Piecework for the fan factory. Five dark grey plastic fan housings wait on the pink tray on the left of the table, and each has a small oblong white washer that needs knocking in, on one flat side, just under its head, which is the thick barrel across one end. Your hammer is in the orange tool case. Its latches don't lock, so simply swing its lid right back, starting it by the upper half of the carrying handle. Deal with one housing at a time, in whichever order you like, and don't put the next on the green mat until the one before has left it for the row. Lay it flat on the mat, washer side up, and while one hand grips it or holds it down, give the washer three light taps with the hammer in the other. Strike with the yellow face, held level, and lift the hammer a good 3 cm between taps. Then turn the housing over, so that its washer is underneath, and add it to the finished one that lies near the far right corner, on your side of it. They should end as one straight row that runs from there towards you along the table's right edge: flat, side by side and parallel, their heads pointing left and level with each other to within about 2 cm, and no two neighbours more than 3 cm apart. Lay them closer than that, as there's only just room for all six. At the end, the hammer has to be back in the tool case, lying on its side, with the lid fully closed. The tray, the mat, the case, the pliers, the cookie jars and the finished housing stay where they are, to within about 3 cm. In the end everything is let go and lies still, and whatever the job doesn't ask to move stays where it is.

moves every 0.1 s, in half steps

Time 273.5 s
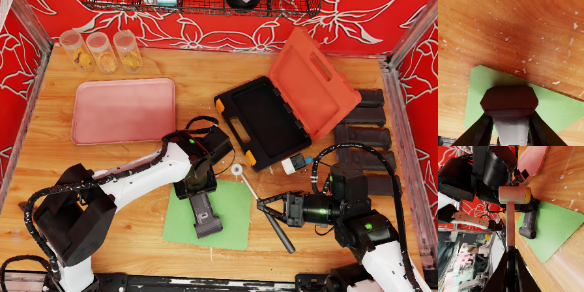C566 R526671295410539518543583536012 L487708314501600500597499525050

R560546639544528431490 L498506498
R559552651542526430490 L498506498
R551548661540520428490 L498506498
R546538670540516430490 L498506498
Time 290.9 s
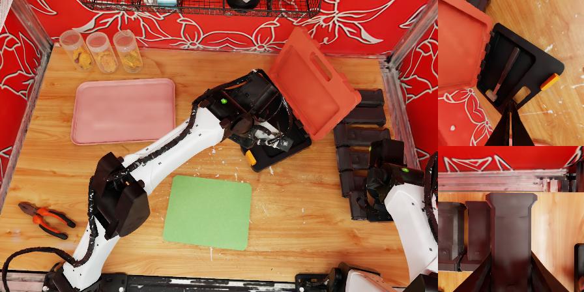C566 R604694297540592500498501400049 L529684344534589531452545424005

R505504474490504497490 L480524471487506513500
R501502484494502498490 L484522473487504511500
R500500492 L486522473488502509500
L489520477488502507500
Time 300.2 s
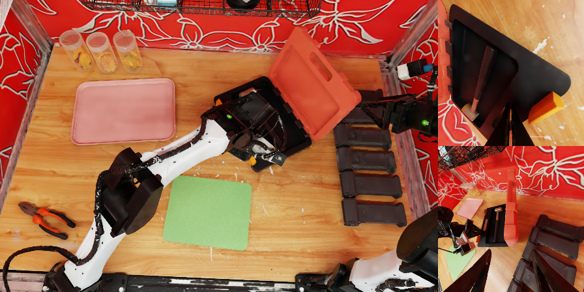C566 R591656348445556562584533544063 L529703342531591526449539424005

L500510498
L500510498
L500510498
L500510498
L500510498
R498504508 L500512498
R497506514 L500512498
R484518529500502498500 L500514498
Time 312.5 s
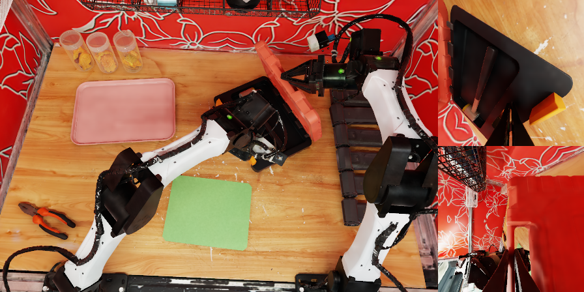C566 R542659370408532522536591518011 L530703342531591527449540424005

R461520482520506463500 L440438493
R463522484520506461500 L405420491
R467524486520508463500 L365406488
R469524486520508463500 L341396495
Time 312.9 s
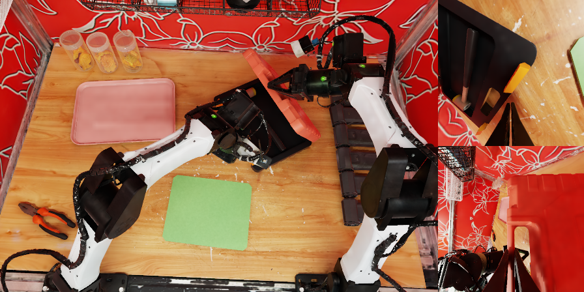C566 R534663365415547524552581527011 L515701339526594523446534423004

R471524488522508463500 L337390493506502492500
R473526489522508465500 L347388489507504488500
R475526489522508465500 L367398483507506488500
R477528489522508465500 L379410481505506490500
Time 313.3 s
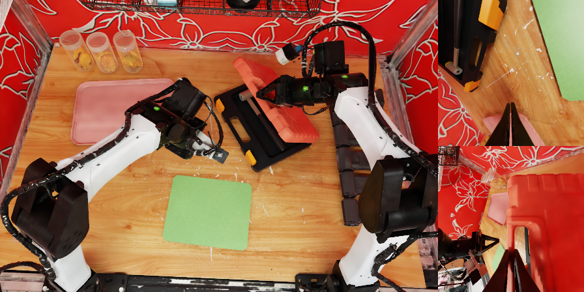C566 R527668362423558528564569533011 L489691338527593524449535421004

R479528491522508465500 L413426483506506492500
R481528491524508465500 L439438483506506494500
R482530493524508465500 L469450486506506494500
R484530493524508465500 L485454489506504494500
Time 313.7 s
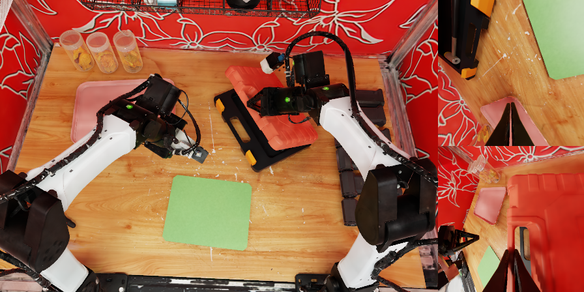C566 R522675359434567533574555539011 L480688337528593523448535422004

R486530495524506467500 L492454492506502492500
R488530495524506467500 L492454494506500492500
R490530495524506467500 L492454496506500492500
R490530497526506466500 L492454496506500494500
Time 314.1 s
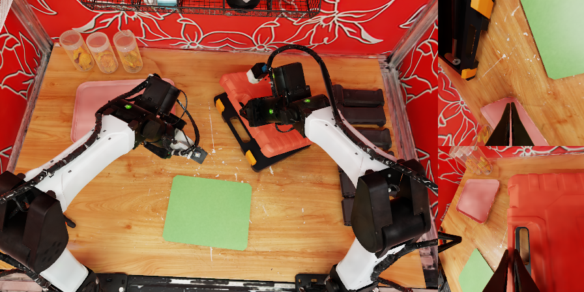C566 R518682357445574539582539543011 L480687336529593523448535422004

R492532496526506466500 L492458496506500494500
R494532498526506468500 L498468498504500496500
R496530498526504468500 L500482500
R496532502526504468500 L502494502
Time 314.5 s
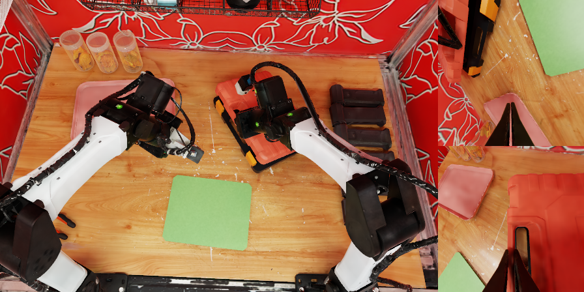C566 R515689355455578544586524546011 L479683335530592524448537423004

R498532504524504469500 L502496506
R498534508524504471500 L502494508
R501532510525504473500 L502496508
R503530512523504475500 L502498504
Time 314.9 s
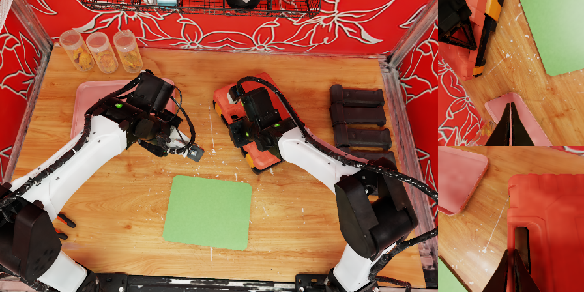C566 R513696353467580549588507547011 L479682336531592525448538423004

R505524512521504479500
R505520512519504481500
R505514512517504485500
R503512510515502487500
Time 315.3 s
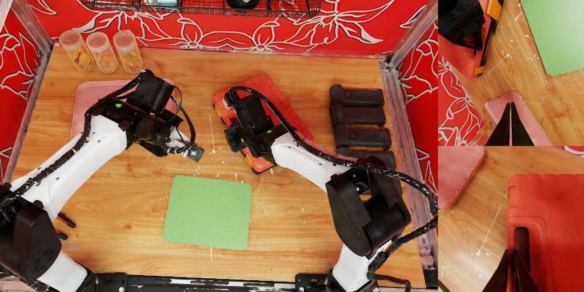C566 R513699353472581552588499548011 L479682336531592525448538423004

R505506510514502491500
R505500510512502493500
R505498510512502493500
R505498510512502495500
R505498510512502495500
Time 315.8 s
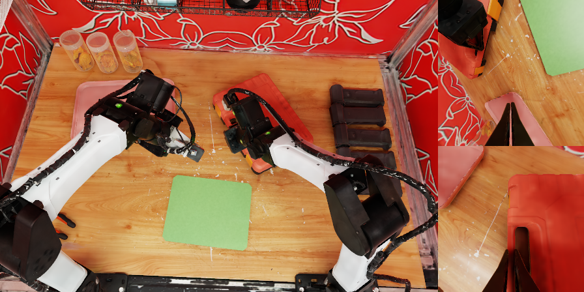C566 R512700353473580553588498548011 L479682336531592525448538423004

R505498510512502495500
R505498510510502495500
R505498510510502495500
R505498510508502496500
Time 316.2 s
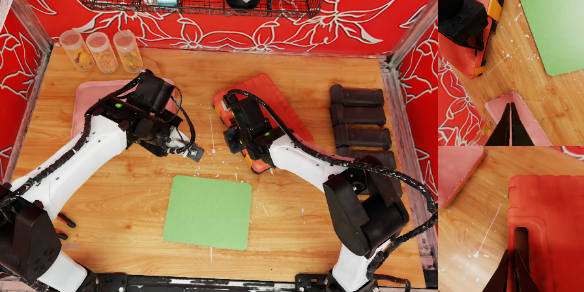C566 R512700353474580554588497548011 L479682336531592525448538423004

R505498510508502496500
R504498508508502496500
R507498510508502498500
R504498508506502498500
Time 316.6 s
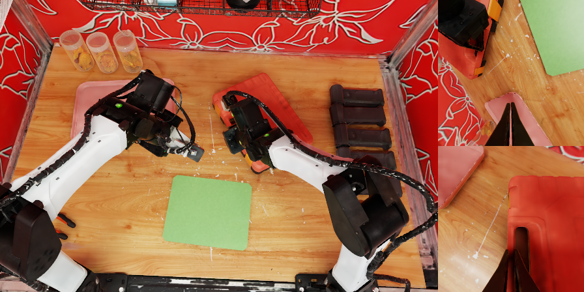C566 R512700353474579555588495548011 L479682336531592525448538423004

R506498508
R506498508
R506498506
R506498506
R506498504502498498500
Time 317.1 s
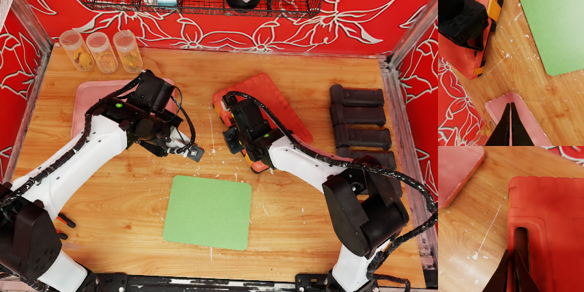C566 R512700353474579556588495548011 L479682336531592525448538423004

R508498498502494498500
R508498494502490498500
R509498485502486498500
R511498479500482498500
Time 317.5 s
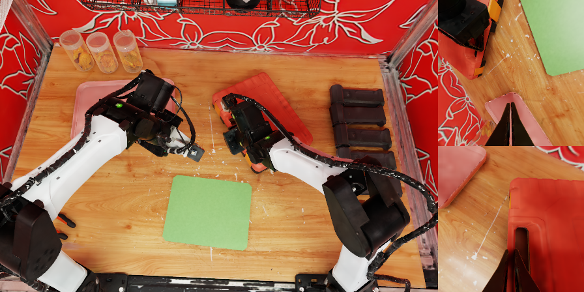C566 R512700353473577557587494549011 L479682336531592525448538423004

R513498475498480498500
R515498473494480496500
R513498473492482496500
R511498473492486498500
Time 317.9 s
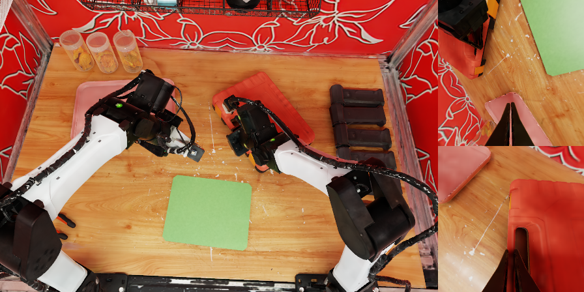C566 R514700353470576557583492555011 L479682336531592525448538423004

R507498474492488498500
R505498474490492501500
R505498476490492501500
R505498476490492501500
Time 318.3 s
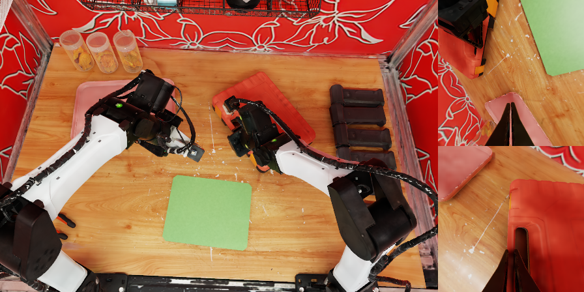C566 R514700352469576557582491556011 L479682336531592525448538423004

R503498476490494501500
R503498478490494501500
R501498484492498500500
R499498486492498502500
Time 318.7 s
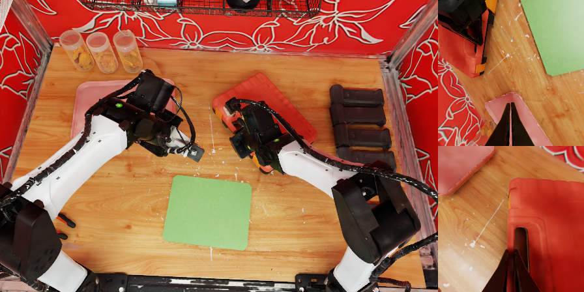C566 R515700351469577555581491558011 L479682336531592525448538423004

R497500490494500502500
R496500494
R494500498
R496500500
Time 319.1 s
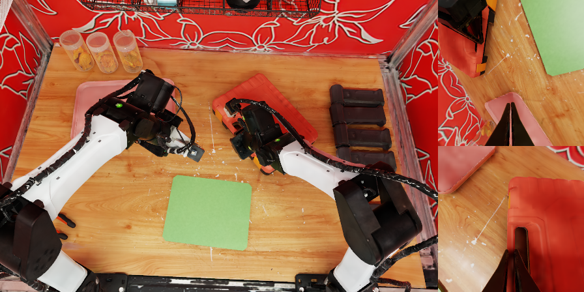C566 R516700350469579553580492559011 L479682336531592525448538423004

hold
hold
hold
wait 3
R498498504
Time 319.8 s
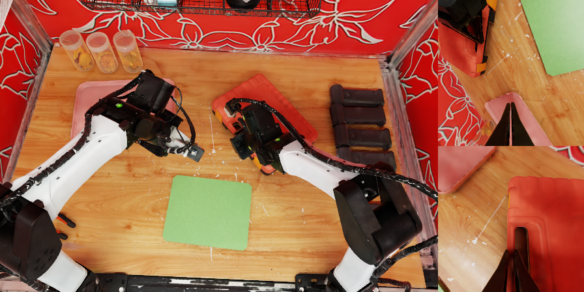C566 R515700349469579553581493559011 L479682336531592525448538423004

hold
R498498504
R498498504
R498500504
R498498504
R498498504
R500500502
R500504502
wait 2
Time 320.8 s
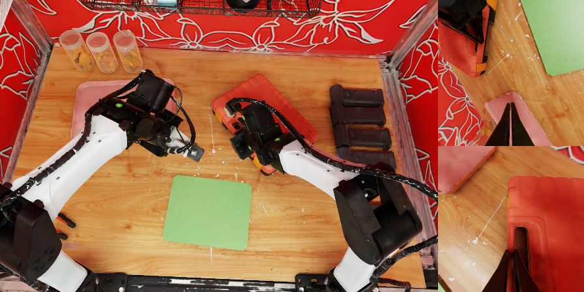C566 R515700349469579553581493558011 L479682336531592525448538423004

R500502502502500500515
R500504502502500500515
R500504502502500498510
R502506500
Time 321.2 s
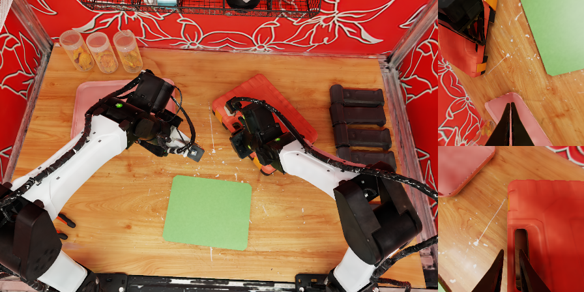C566 R515699350468578553582494558025 L479682336531592525448538423004

R506508498
R506508498
R506508498
R504508496
R504508496
R504508496
R506504494
R507498490
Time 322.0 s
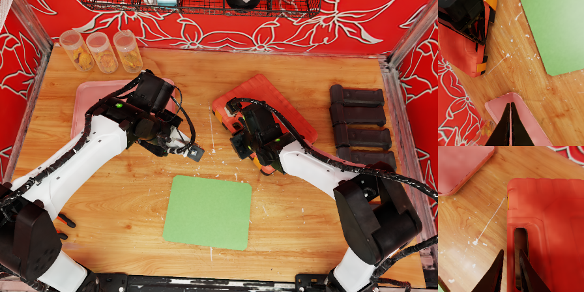C566 R515700350468579553581494558025 L479682336531592525448538423004

R511484481498500496500
R517468475
R516444463499500490500
R511426453499502484500
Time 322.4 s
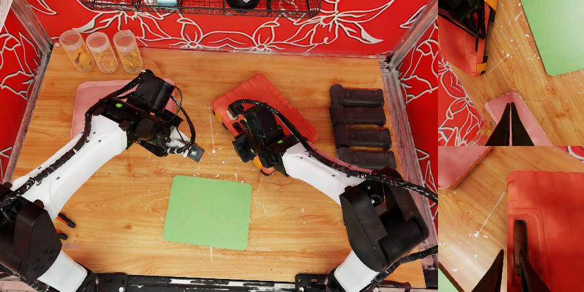C566 R517699347471580552582493557025 L479682336531592525448538423004

R499420448499502474500
R491420448498502468500
R490428465500504472500
R499440474501506478500
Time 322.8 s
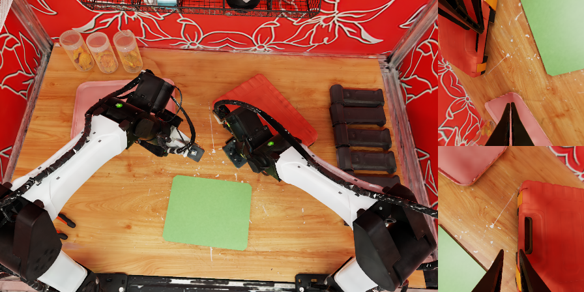C566 R513689339479583551577482561025 L479682336531592525448538423004

R511460485499508486500
R516470493500508494500
R514474497502508498500
R508474502504508502500
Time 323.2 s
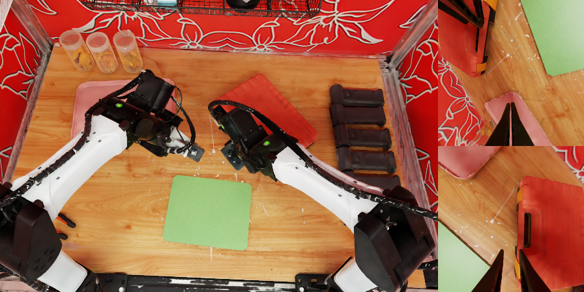C566 R513688337486585550576477561025 L479682336531592525448538423004

R506472504504506504500
R506472504504506504500
R502472502504504504500
R498476502504504504500
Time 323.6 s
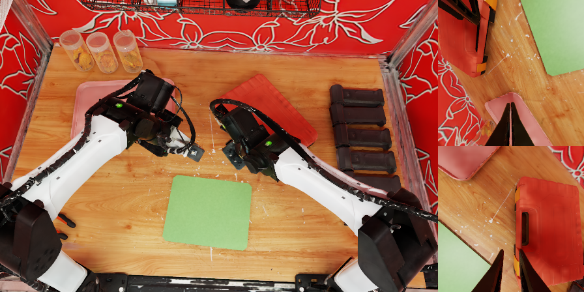C566 R514686337486585551577477559025 L479682336531592525448538423004

R498484504
R500496502
hold
hold
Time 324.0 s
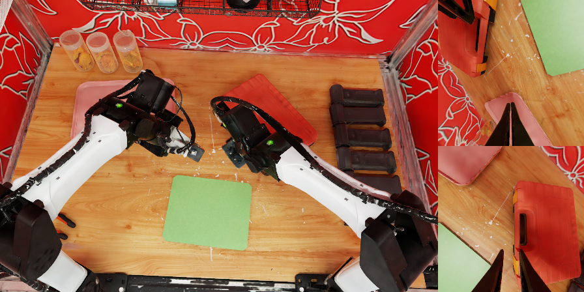C566 R514684337486584552579477557025 L479682336531592525448538423004

R500502500500498500540 L500502500500500500540
R500502500500498500540 L500502500500500500540
R500502500500498500525 L500502500500500500540
R498502500500498500505 L500500500500500500526
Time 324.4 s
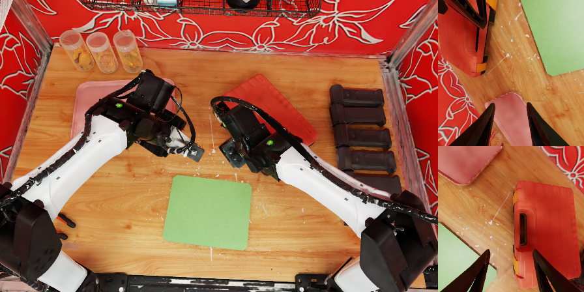C566 R514684337486584552579477557068 L479682336531592525448538423059

L500502500500500500517
hold
hold
hold
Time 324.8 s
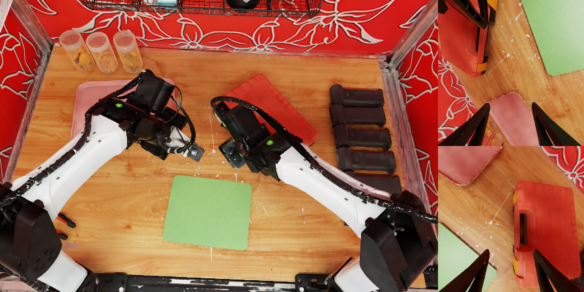C566 R514684337486584552579477557069 L479682336531592525448538423069

hold
hold
hold
hold
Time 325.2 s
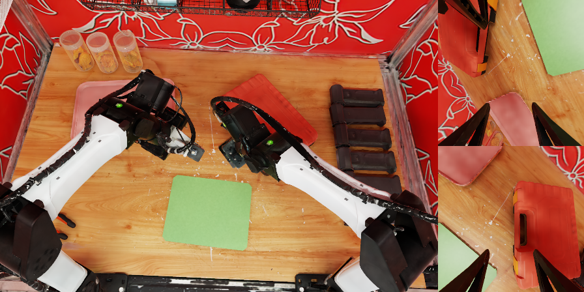C566 R514684337486584552579477558069 L479682336531592525448538423069

hold
hold
hold
hold
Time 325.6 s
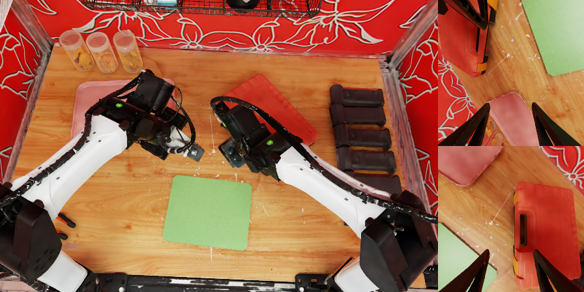C566 R514684338485584552578477558069 L479682336531592525448538423069

R500504498
hold
hold
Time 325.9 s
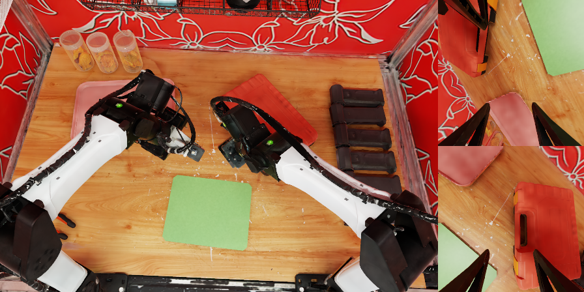C566 R514684338485584553578477558069 L479682336531592525448538423069

hold
hold
hold
hold
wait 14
done
